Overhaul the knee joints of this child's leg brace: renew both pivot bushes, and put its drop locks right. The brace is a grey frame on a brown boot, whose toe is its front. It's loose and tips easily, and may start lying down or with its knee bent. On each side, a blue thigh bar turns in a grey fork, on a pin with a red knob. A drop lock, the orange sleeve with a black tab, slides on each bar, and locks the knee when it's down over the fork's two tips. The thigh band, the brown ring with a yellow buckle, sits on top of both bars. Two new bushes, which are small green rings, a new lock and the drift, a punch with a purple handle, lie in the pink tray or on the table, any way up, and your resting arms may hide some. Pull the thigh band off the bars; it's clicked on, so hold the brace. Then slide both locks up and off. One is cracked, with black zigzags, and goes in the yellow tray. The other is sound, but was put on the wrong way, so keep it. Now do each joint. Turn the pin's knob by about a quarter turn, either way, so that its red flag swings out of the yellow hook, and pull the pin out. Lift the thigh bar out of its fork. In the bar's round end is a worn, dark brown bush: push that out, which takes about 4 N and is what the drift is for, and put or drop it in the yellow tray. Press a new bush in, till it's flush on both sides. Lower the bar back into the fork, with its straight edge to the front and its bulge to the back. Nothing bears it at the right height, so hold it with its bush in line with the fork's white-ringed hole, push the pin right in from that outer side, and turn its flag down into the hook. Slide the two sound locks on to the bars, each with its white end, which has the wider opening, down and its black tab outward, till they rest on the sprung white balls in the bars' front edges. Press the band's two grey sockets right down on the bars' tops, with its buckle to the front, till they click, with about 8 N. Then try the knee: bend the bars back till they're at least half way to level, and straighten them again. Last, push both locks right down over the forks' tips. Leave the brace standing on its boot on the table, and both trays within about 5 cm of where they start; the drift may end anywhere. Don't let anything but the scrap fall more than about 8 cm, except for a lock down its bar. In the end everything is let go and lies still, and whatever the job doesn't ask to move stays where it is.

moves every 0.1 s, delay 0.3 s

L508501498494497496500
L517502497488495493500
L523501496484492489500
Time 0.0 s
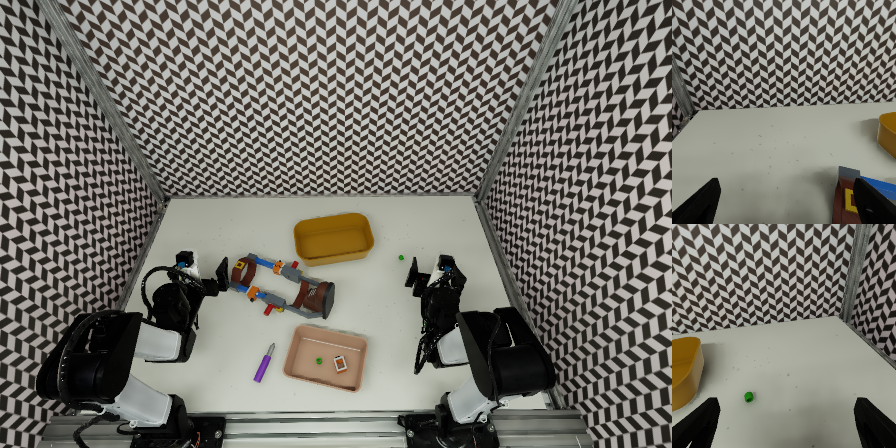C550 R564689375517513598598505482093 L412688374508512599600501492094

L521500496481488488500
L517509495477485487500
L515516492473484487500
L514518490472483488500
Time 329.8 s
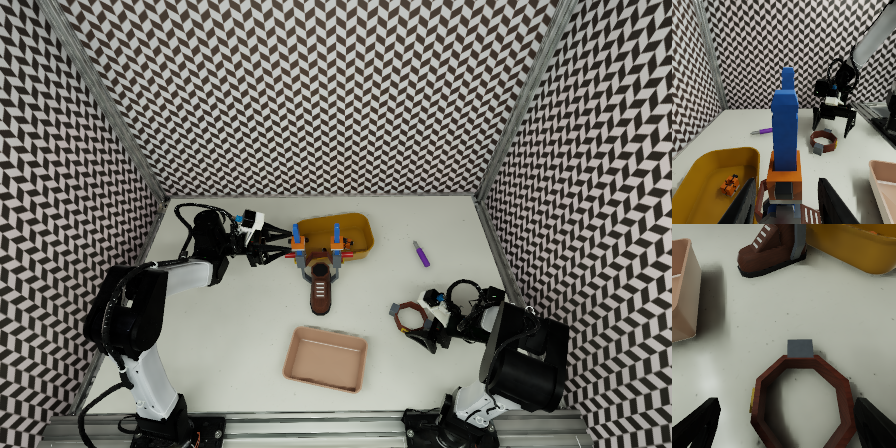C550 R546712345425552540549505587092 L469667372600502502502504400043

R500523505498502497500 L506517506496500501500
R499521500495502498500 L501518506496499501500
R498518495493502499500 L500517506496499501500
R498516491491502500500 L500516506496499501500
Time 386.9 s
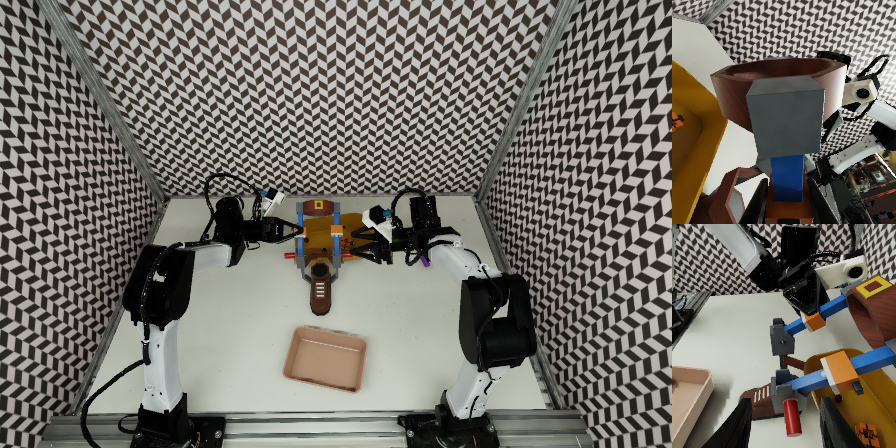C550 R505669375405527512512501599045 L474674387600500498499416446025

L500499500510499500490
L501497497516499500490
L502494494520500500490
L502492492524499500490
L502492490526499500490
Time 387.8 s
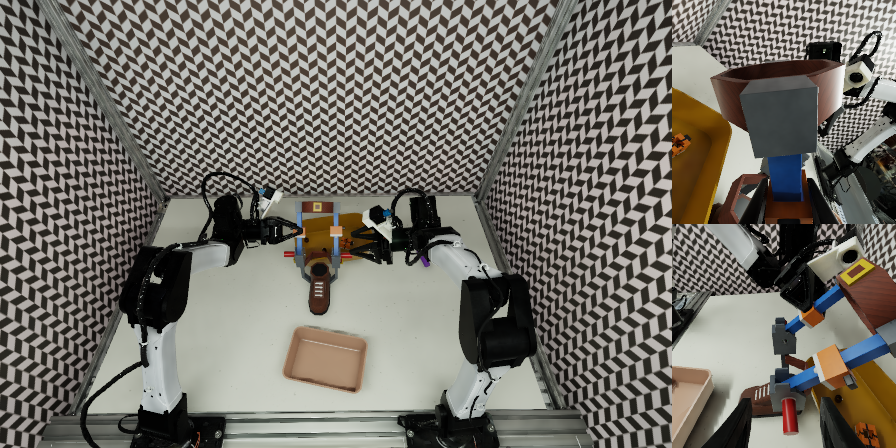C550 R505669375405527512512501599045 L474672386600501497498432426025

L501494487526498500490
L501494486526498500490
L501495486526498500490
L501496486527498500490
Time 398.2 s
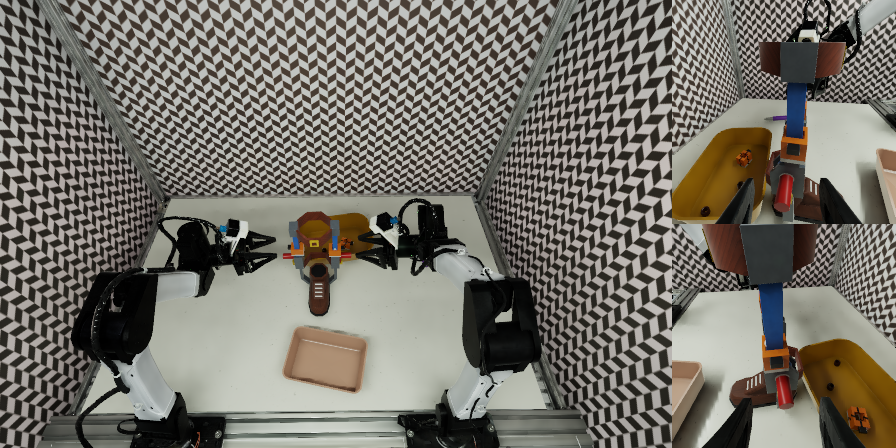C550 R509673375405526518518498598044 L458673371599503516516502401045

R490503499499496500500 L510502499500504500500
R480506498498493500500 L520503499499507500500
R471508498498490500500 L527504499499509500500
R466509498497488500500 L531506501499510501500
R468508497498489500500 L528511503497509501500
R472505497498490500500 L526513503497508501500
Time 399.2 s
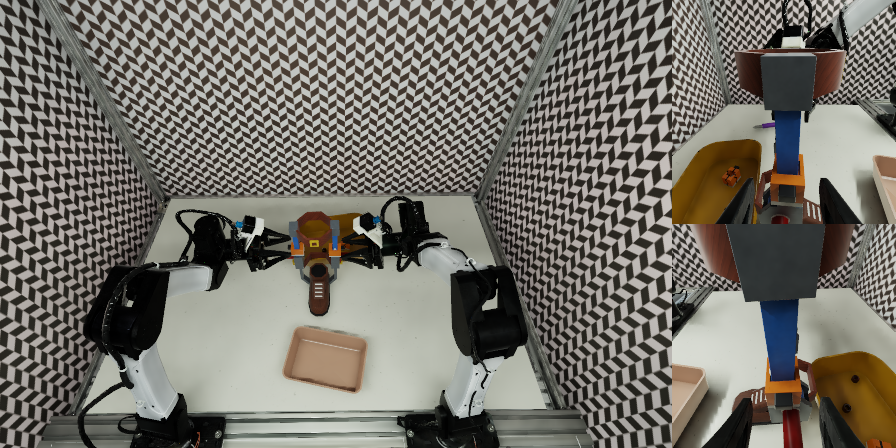C550 R499675375404527508508499600044 L468671371600503507507503400045

R493504500499497500500 L506511501498503501500
R494503500 L505509500498503501500
R494503500499498500476 L505508500498503501476
R494503500499498500476 L505507500499503500476
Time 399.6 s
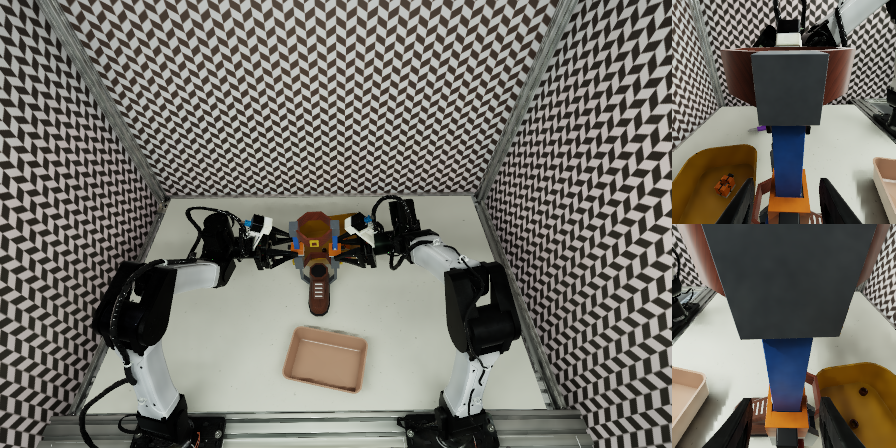C550 R494675374404527503503499600044 L472672372600503502502504400045

R495504499499498500486 L504507500499502500486
R496503499 L503507500
R496503499 L504506500
R496503499 L504505500
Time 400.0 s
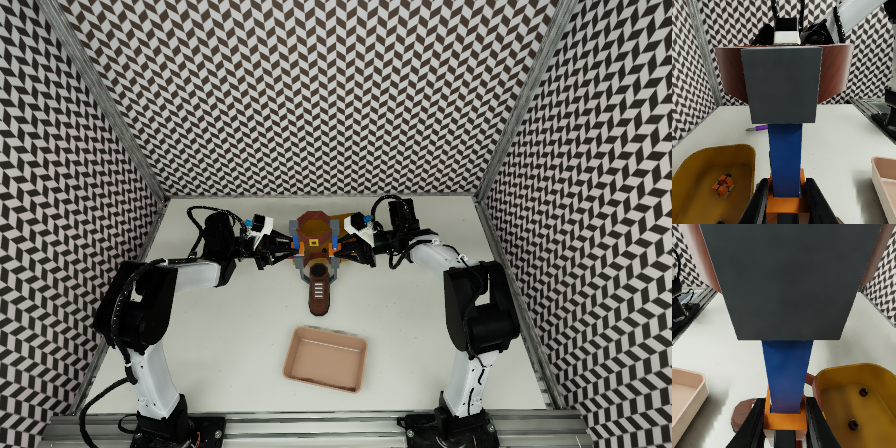C550 R494675375404527503503499600025 L473672372600503501501503400025

R496503499500499500506 L503504500499500500506
R496503499 L503504500
R496505499499499499500 L503508500497500501500
R497508499 L503513499494500501500
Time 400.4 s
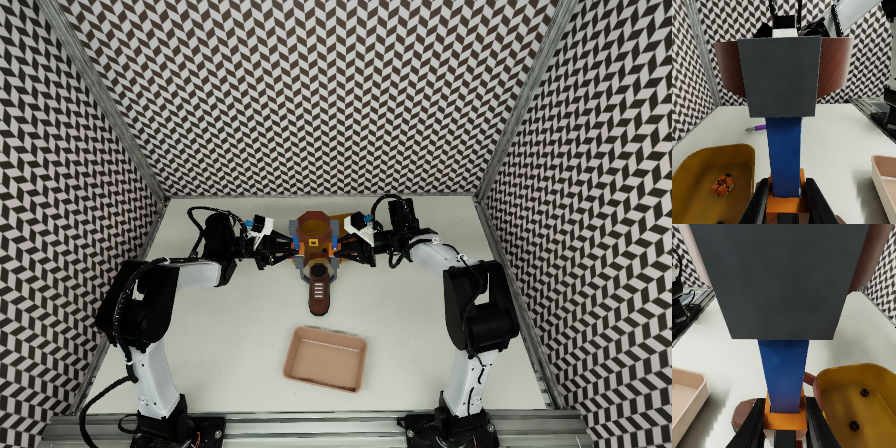C550 R494675375404526502502500600025 L472673372600503500500503400025

R497510499498500498500 L503518499492500502500
R497512499497501497500 L503522499491500502500
R498514500497501497500 L503523498490500502500
R498517500496502496500 L503526497489500503500
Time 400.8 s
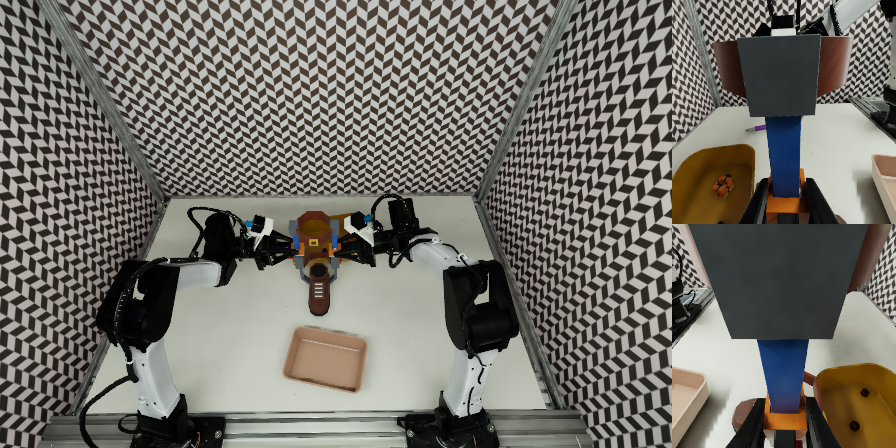C550 R494675375404526502502500600025 L472673372600503500500504400025

R498519500495502495500 L503530497487499503500
R499521500495502494500 L503535497485499504500
R499523500494503494500 L502537496484499504500
R499524500494503494500 L502539496482499504500
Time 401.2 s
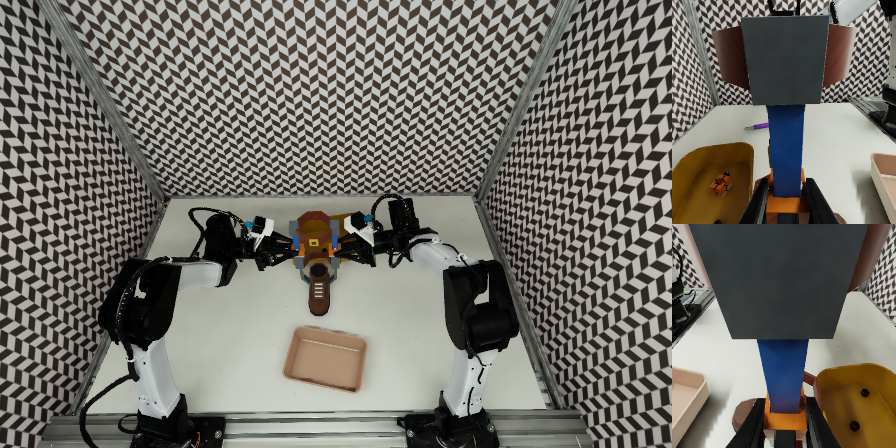C550 R494675375404526502502500600025 L472674372600503499499503400025

R499524500494503494500 L502539496483499504500
R499524500494503494500 L502539496482499504500
R499524500494503494500 L502539496482499505500
R499524500494503494500 L503539496482498505500
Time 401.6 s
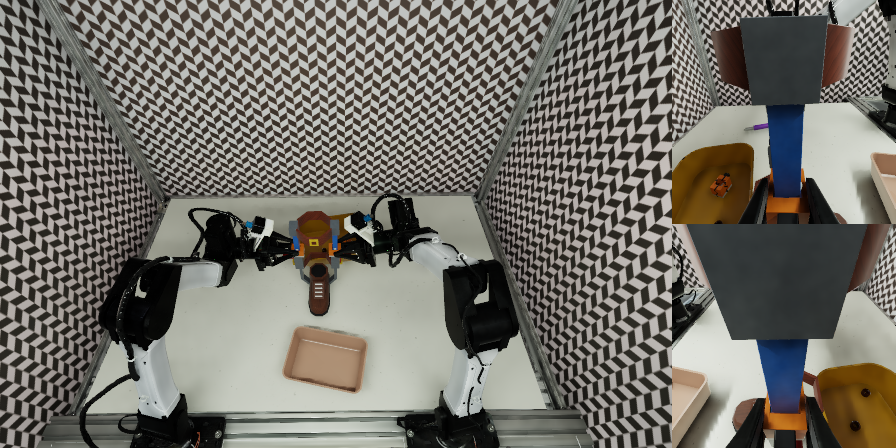C550 R494675375404527502502500600025 L472674372600502499499504400025

R498519500496502495500 L503532497486499504500
R498515500497501497500 L503525498489499503500
R497512499498501498500 L503520498492499502500
R497509499499500498500 L503516499494499502500
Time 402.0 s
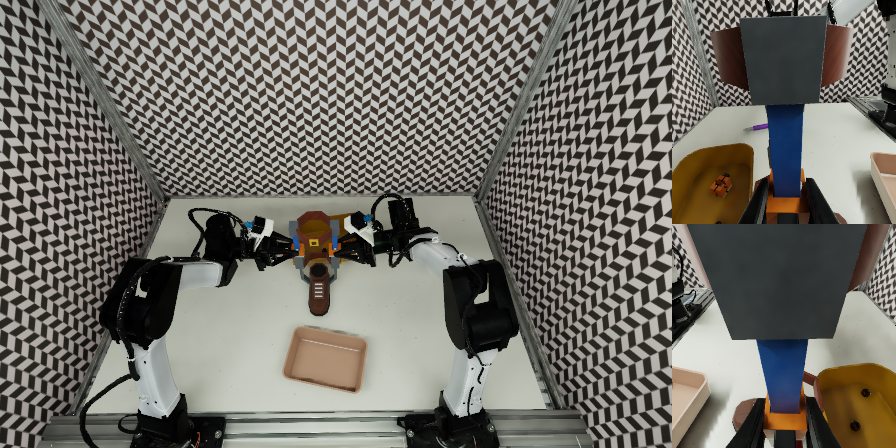C550 R494675375404527502502500600025 L472674372600502499498504400025

R496507499 L503514499495499502500
R496506499500500499500 L503512499496499502500
R496506499 L503512499495499502500
R496506499 L503512499495499502500
R496506499 L503512499495499501500
R496506499 L503512499495499501500
R496506499 L503512499495498501500
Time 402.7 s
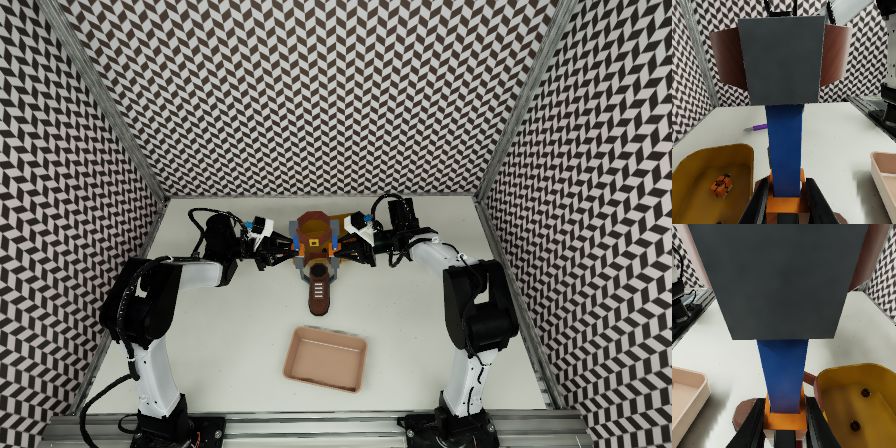C550 R494675375404527502502500600025 L472674372600502498498505400025

R497506499 L503512499495498502500
R497506499 L503512499495498502500
R497506499 L503512499495498502500
R499504500 L501507500497499501500
R502501501 L498501501500500500500
R502502501500500500526 L498501501500500500526
R502502501500500500526 L498501501500500500526
R502501501499501500516 L498501502500499500516
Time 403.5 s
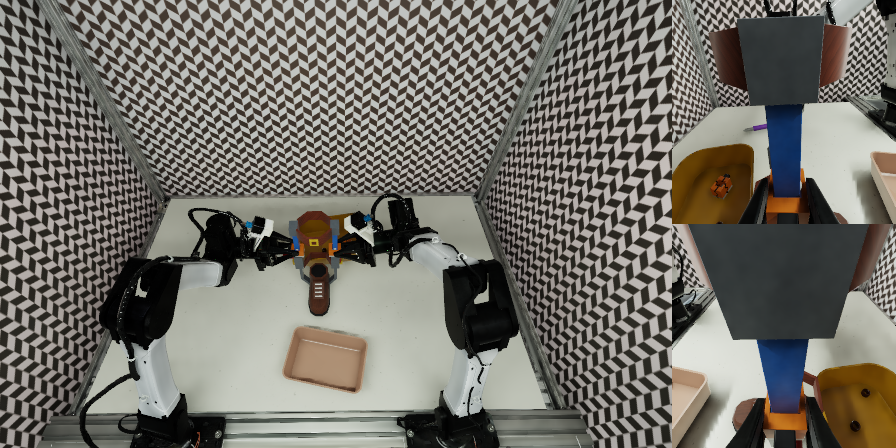C550 R494675375404527502502500600025 L472674372600502498498505400025

R503499501 L498500502
R503498501 L498499501
R503498501 L498499502
R503498501 L498499501
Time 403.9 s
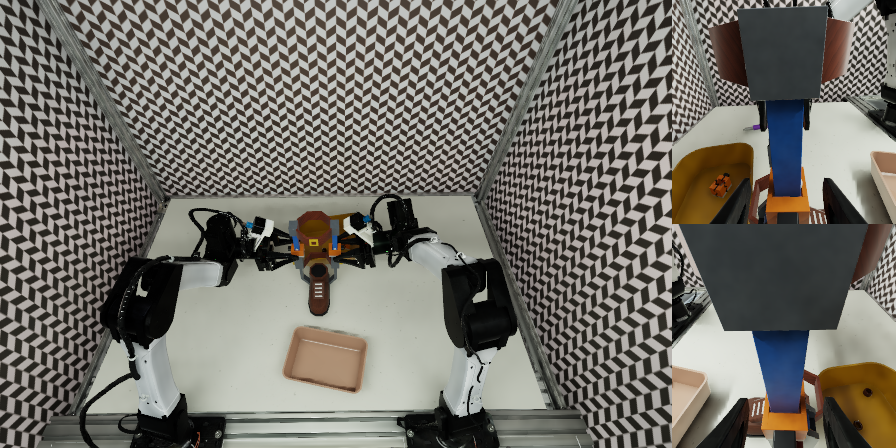C550 R494676375404527501501501600050 L472675372600502498498504400050

R503498501
R511498501500503500500 L490499501500497500500
R519498501500505500500 L482499501499495501500
R529497500499508500500 L472498501499492501500
R534492501501509500500 L467496499499491500500
R526487501503507500500 L475491497501493500500
R521487500503506500500 L480487496502494500500
R517490498502505500500 L483486496502495500500
R518492498501505500500 L482488495502495500500
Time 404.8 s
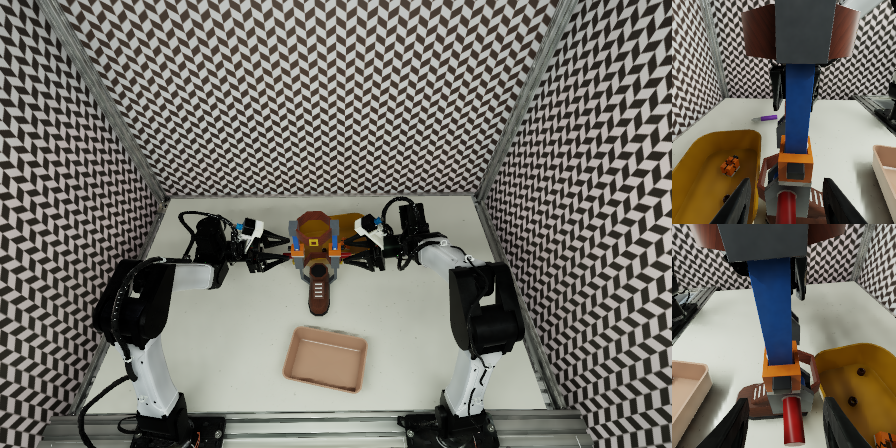C550 R502678375404527508509504600050 L465677373600504506506501400050

R517491500502505500500 L483490496501495500500
R512492499502504500500 L489493496501496500500
R510492498502503500500 L491492495
R510492499502503500500 L491492496501497500500
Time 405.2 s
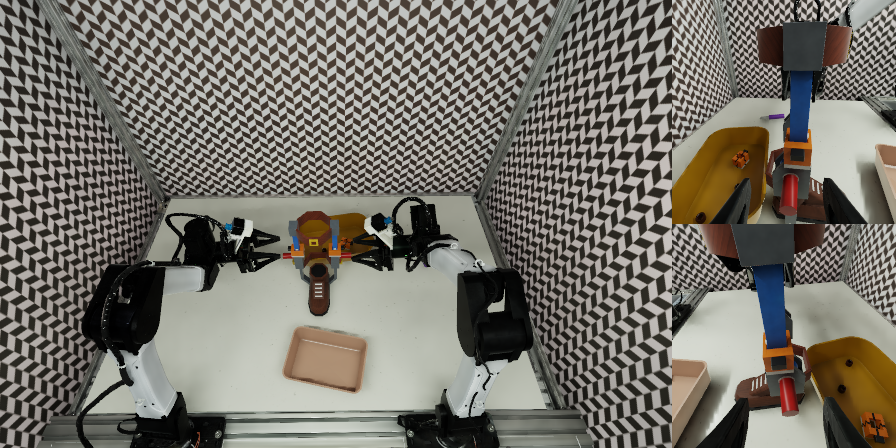C550 R506677375405527512513503599050 L460675373599503510510502401050

R512492500502503500500 L489491496501496500500
R513492500502504500500 L488490496502496500500
R512492498502503500500 L489491496501497500500
R509493498502502500500 L492491496
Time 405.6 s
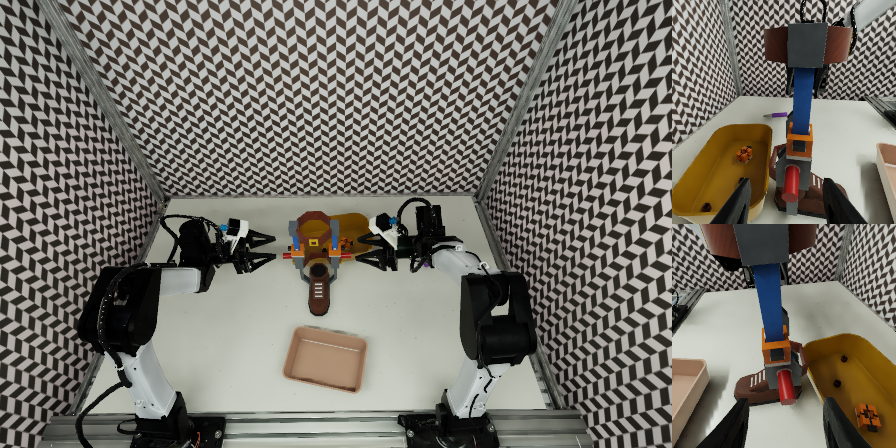C550 R509676376405527515516503599050 L457675373599504513513501401050

R506493498 L495493495
R504494498 L497493494
R504494497 L498493494
R504493497 L498493494
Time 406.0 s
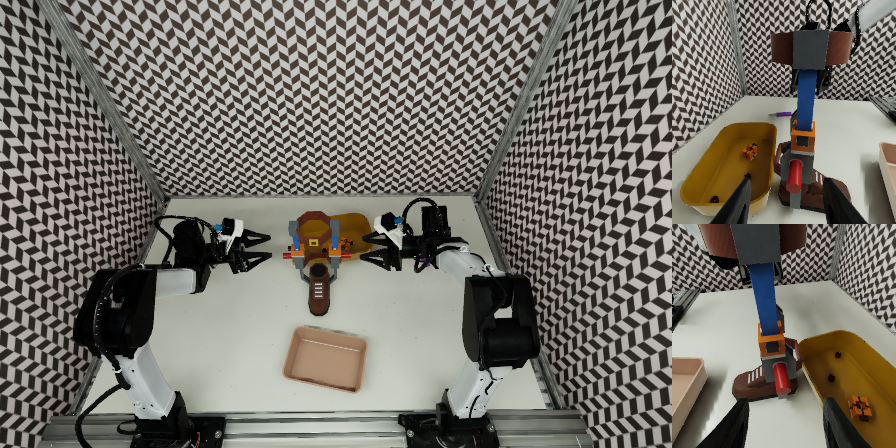C550 R512675376405527518519502598050 L455674374599503516516502401050

R503494497 L498493494
R503495497 L498494496
R501497498 L498497498
hold
hold
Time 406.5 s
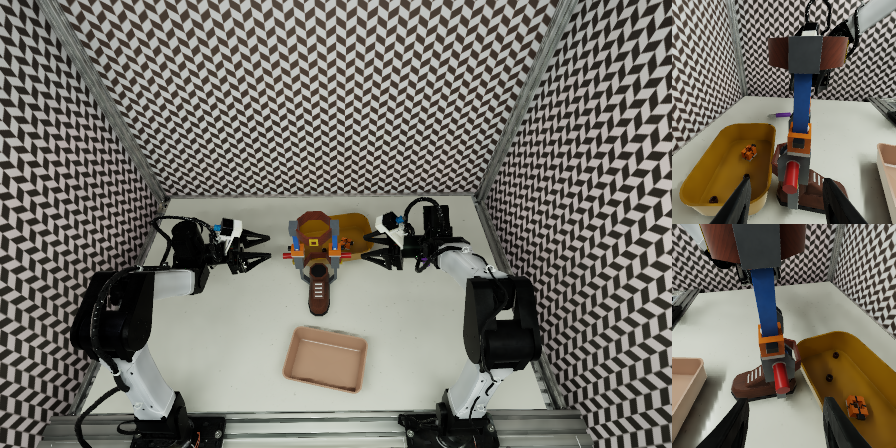C550 R513674376406527519520501598050 L454673373599503516516502401050

hold
hold
hold
hold
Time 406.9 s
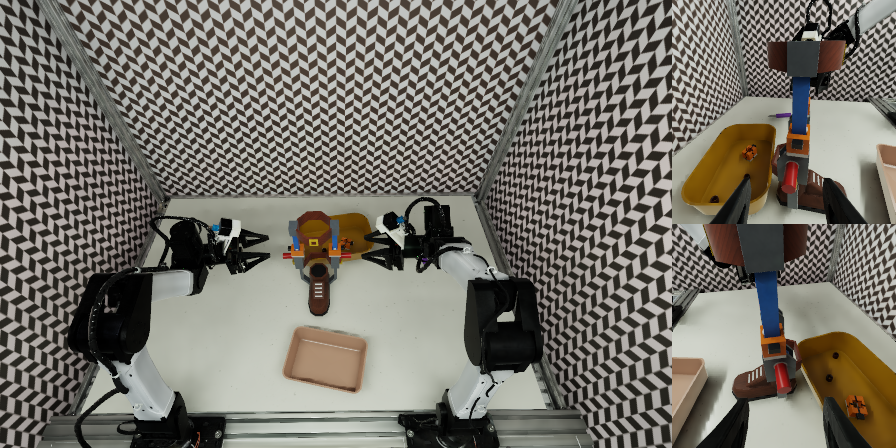C550 R513674376406527519520501598050 L454673372599503517517502401050

hold
hold
hold
hold
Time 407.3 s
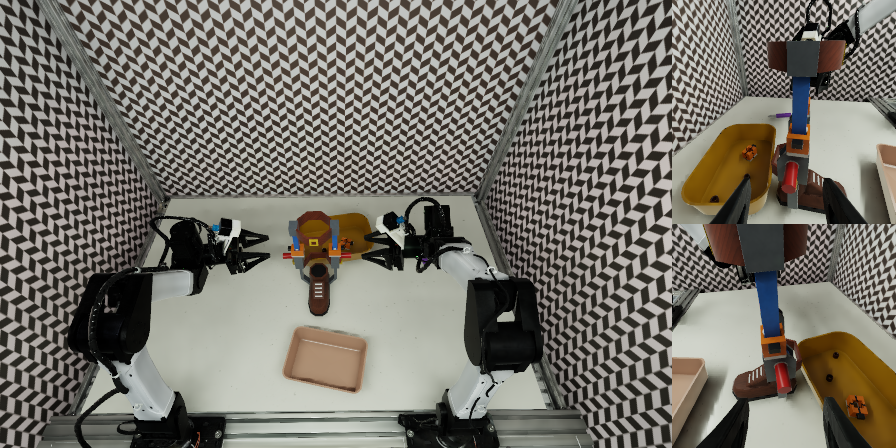C550 R513674376406527519520501598050 L454673372599503517517502401050

hold
hold
hold
hold
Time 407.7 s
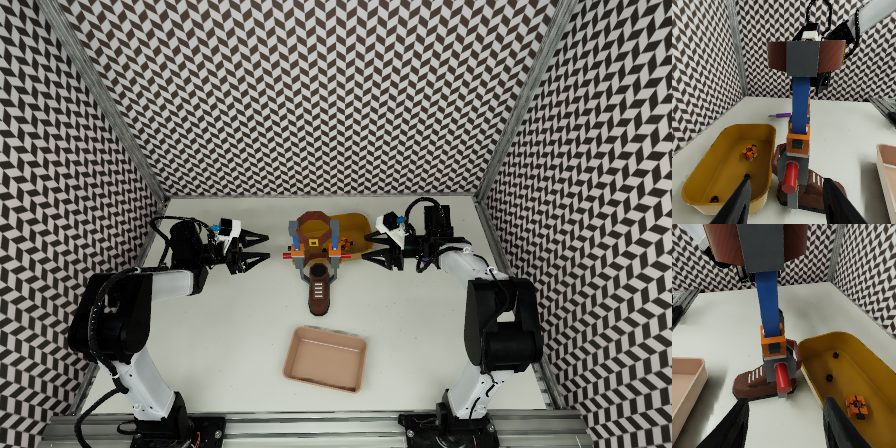C550 R513674376406527519520501598050 L454673372599503517517502401050

hold
hold
hold
hold
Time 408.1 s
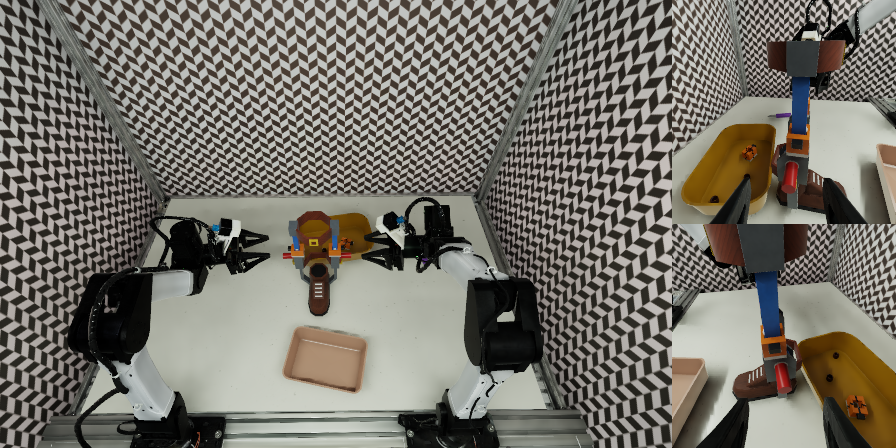C550 R513674376406527519520501598050 L454673372599503517516502401050

done
